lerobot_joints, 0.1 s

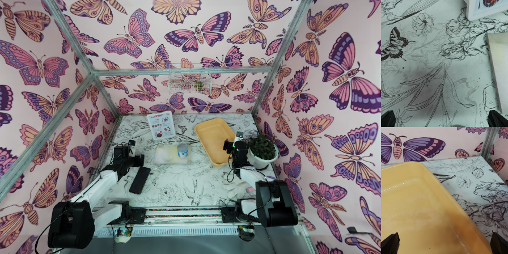R joints 3 74 24 27 12 4, 374 -322 136, 91 -17 -37, -18 -98 1, 91. L joints -2 65 29 -12 -1 5, 307 295 90, 68 -1 -73, -8 -100 -6, 91. Camera -120 -51 891, 63 1 -77, -1 -100 -2
{"right_j1.pos": 2.6, "right_j2.pos": 74.1, "right_j3.pos": 24.5, "right_j4.pos": 27.5, "right_j5.pos": 12.4, "right_j6.pos": 4.4, "right_grip.pos": 100, "left_j1.pos": -1.6, "left_j2.pos": 64.7, "left_j3.pos": 29.1, "left_j4.pos": -11.5, "left_j5.pos": -1.4, "left_j6.pos": 4.9, "left_grip.pos": 100}

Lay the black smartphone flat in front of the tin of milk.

{"right_j1.pos": 2.6, "right_j2.pos": 74.1, "right_j3.pos": 24.5, "right_j4.pos": 27.5, "right_j5.pos": 12.4, "right_j6.pos": 4.4, "right_grip.pos": 100, "left_j1.pos": -4.2, "left_j2.pos": 62.6, "left_j3.pos": 35.2, "left_j4.pos": -35.2, "left_j5.pos": -0.6, "left_j6.pos": 5.5, "left_grip.pos": 100}
